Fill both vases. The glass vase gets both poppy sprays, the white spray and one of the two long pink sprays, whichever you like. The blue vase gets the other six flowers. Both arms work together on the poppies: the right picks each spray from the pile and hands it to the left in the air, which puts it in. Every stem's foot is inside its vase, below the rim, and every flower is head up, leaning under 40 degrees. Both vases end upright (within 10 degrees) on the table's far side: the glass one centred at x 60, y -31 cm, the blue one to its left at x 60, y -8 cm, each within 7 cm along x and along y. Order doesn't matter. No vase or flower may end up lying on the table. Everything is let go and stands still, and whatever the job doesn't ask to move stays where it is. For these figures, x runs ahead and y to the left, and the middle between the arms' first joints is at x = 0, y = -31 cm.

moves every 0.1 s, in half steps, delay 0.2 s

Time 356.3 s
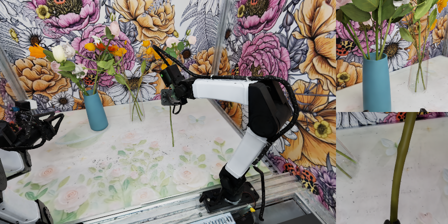C535 R502609428482557580598507517005 L397603385535491593593497465045

R440348525557488526496
R437342527561486527496
R448360520551488524496
R441354522555486525496
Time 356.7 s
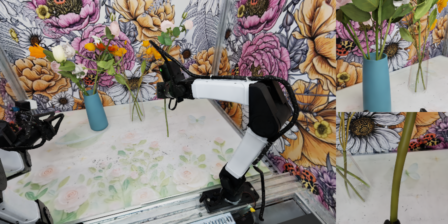C535 R495597432475540588597508524005 L397603385535491593593497465045

R435350522557484526496
R424336523565482528496
R438358512552484527496
R438348506556480528496
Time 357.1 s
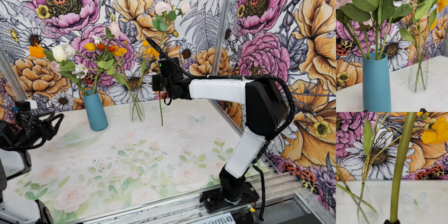C535 R489586436468521592595507531005 L397603385535491593593497465045

R436342505560478529496
R445360502551480526496
R442356499555478525496
R442352499559478525496
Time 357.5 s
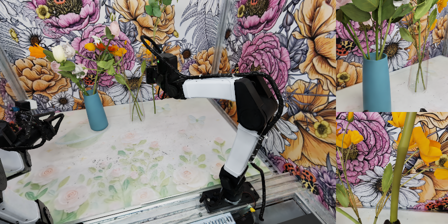C535 R481574441462501593593505538005 L397603385535491593593497465045

R432340504567474527496
R434348505563476526496
R444358499559476525496
R464378493548482521496
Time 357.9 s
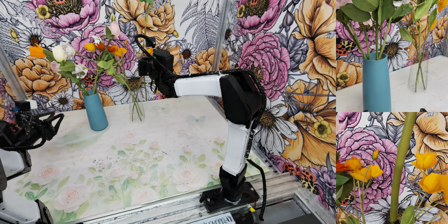C535 R471563444455481587589502546005 L397603385535491593593497465045

R481398488536486519496
R490416484526490516496
R493430483521492515496
R495442484517492512496
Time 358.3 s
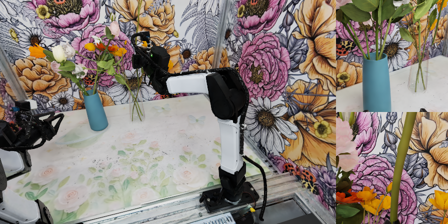C535 R465553447451465580586498551005 L397603385535491593593497465045

R496450484515492511496
R497452482514492510496
R497452482514494510496
R497452482514494510496
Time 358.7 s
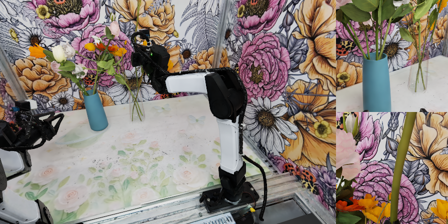C535 R464551447451462579585498552005 L397603385535491593593497465045

R498456485512494508496
R498470487509496505496
R496488492
R497500497
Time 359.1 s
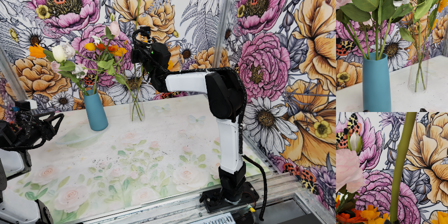C535 R464546446451457576584499554005 L397603385535491593593497465045

R498504499
R497504501
R499504502
R499504502
R499504502
R499504502
R499504502
R499504502
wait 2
